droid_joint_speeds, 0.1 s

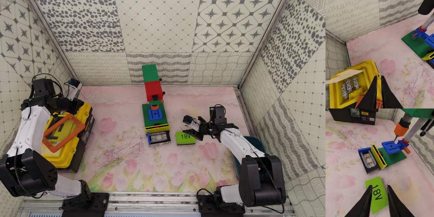R joints 6 80 47 -21 -44 -60, 314 -156 145, 35 73 -59, 94 -27 22, 33. L joints 18 85 80 -47 22 34, 386 363 248, 66 -21 -72, -38 -92 -8, 10. Camera -120 -50 883, 60 2 -80, 2 -100 0

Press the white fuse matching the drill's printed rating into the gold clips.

[-0.07, -0.51, -0.08, -0.71, 0.19, 0.22, 0.70, 0.17, 0.21, 0.49, -0.56, -0.20, -0.18, 0.84]
